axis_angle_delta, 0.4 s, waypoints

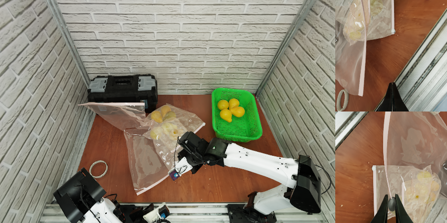R 178 2 149, 19 42 -89, 68 59 43, 12. L 17 134 72, 74 -27 -62, -64 -55 -53, 0. Camera -127 67 883, 63 -1 -78, -1 -100 0

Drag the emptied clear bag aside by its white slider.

right position: -1.0 -1.8 4.0; rotation: 0.40 -0.19 -0.90 20.1; gripper: 0.8
left position: 0.0 0.0 0.0; rotation: 0.77 -0.28 0.58 0.1
